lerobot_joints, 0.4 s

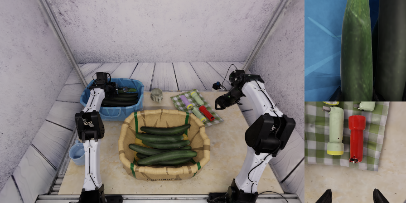R joints -8 117 116 -77 -10 -33, 437 -345 175, 23 11 -97, 42 -91 -1, 48. L joints 4 150 141 -39 19 91, 658 296 109, 66 -29 -69, -73 -3 -69, 32. Camera -70 61 803, 66 -1 -75, -3 -100 -1
{"right_j1.pos": -8.0, "right_j2.pos": 117.2, "right_j3.pos": 115.6, "right_j4.pos": -77.4, "right_j5.pos": -9.8, "right_j6.pos": -33.3, "right_grip.pos": 55, "left_j1.pos": 4.1, "left_j2.pos": 149.8, "left_j3.pos": 140.9, "left_j4.pos": -38.5, "left_j5.pos": 19.2, "left_j6.pos": 91.1, "left_grip.pos": 37}

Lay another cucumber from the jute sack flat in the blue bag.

{"right_j1.pos": -8.0, "right_j2.pos": 117.2, "right_j3.pos": 115.6, "right_j4.pos": -77.4, "right_j5.pos": -9.8, "right_j6.pos": -33.3, "right_grip.pos": 54, "left_j1.pos": 3.7, "left_j2.pos": 150.0, "left_j3.pos": 142.1, "left_j4.pos": -39.7, "left_j5.pos": 20.3, "left_j6.pos": 91.1, "left_grip.pos": 54}
